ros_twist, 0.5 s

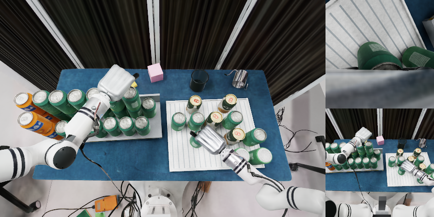R 369 -180 104, 15 23 -96, 53 80 28, 64, tips -27 84 132, -36 136 143, -42 84 99, -60 84 95, -65 80 62. L 502 120 304, 22 -16 -96, 75 -60 27, 85, tips 19 76 138, 31 149 143, 34 83 89, 46 79 72, 62 74 65. Camera 198 -12 861, 38 0 -93, 1 -100 0

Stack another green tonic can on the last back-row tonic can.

right_twist: {linear: {x: -0.001, y: 0.000, z: 0.070}, angular: {x: 0.00, y: 0.00, z: 0.00}}
right_gripper: {position: 0.016}
right_thumb: {thumb_x: 0.000, thumb_y: 0.000, thumb_z: 0.000}
right_index: {index_x: 0.000, index_y: 0.000, index_z: 0.000}
right_middle: {middle_x: 0.000, middle_y: 0.000, middle_z: 0.000}
right_ring: {ring_x: 0.000, ring_y: 0.000, ring_z: 0.000}
right_little: {little_x: 0.000, little_y: 0.000, little_z: 0.000}
left_twist: {linear: {x: -0.031, y: 0.039, z: 0.012}, angular: {x: 0.00, y: 0.00, z: 0.00}}
left_gripper: {position: 0.092}
left_thumb: {thumb_x: 0.000, thumb_y: 0.000, thumb_z: 0.000}
left_index: {index_x: 0.000, index_y: 0.000, index_z: 0.000}
left_middle: {middle_x: 0.000, middle_y: 0.000, middle_z: 0.000}
left_ring: {ring_x: 0.000, ring_y: 0.000, ring_z: 0.000}
left_little: {little_x: 0.000, little_y: 0.000, little_z: 0.000}
